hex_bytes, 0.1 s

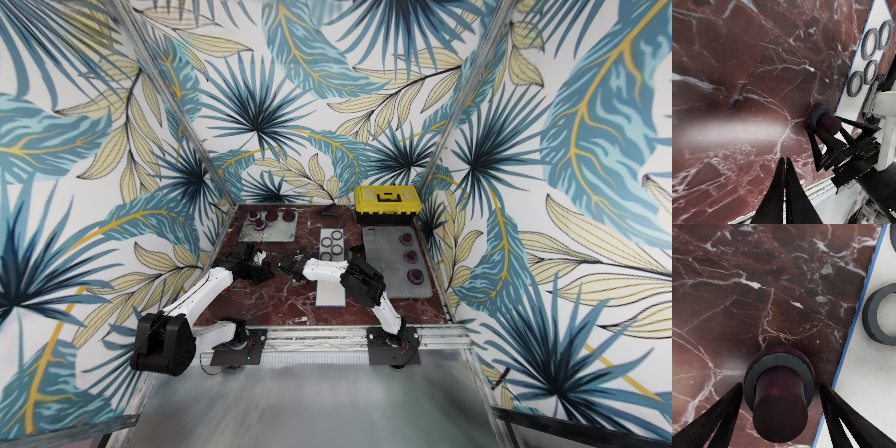R -133 864 360, -6 93 35, 96 -4 28, 78. L -265 803 336, 44 87 24, 84 -49 23, 0. Camera 888, 1 79 62, 100 -2 0

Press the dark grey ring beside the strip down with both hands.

83E7EF78B8168128042318087FC805800800800FFF
